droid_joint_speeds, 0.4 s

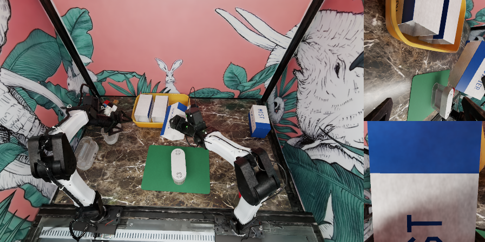R joints 33 99 67 -3 -8 48, 406 -10 174, 60 56 -57, 6 -74 -67, 79. L joints 12 100 76 -47 45 -15, 390 260 158, 35 -66 -67, 17 -66 73, 94. Camera -106 -73 878, 60 5 -80, 8 -100 0

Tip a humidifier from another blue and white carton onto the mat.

[-0.14, 0.07, -0.32, 0.81, -0.41, 0.54, 0.21, -0.13, -0.41, -0.90, 1.59, 0.35, -1.18, 0.00]
